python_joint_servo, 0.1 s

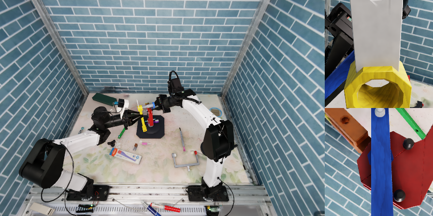R joints 24 106 97 -44 -40 97, 384 -17 242, 17 78 -60, -80 -24 -54, 13. L joints -20 83 39 48 55 -15, 305 43 273, 25 -97 5, -95 -24 20, 14. Camera -151 -63 861, 65 -1 -76, 0 -100 1
right.servo_j([0.414, 1.842, 1.699, -0.763, -0.705, 1.700])
right.gripper.move(0.013)
left.servo_j([-0.357, 1.450, 0.686, 0.843, 0.951, -0.262])
left.gripper.move(0.014)

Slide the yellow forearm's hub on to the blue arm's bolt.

right.gripper.move(0.000)
left.servo_j([-0.382, 1.459, 0.711, 0.814, 0.919, -0.257])
left.gripper.move(0.000)
